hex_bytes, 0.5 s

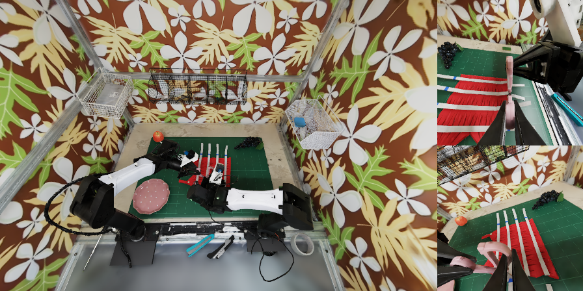R -9 691 350, 2 36 93, 95 27 -13, 9. L -84 698 357, 90 41 -12, -5 -18 -98, 9. Camera 880, 2 80 60, 100 -2 0

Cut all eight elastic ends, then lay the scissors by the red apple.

7FD7B87D47F3805683FFF8838398D67FF6827FDFFF
